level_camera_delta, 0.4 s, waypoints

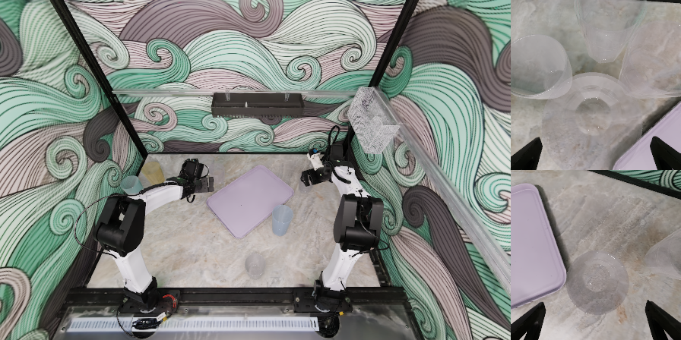R 260 743 600, -20 82 54, 94 0 35, 97. L -259 791 588, -5 77 64, 100 -1 9, 96. Camera 879, 0 76 65, 100 0 0

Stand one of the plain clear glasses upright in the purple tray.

R500501499500500500500 L495510528504499501500
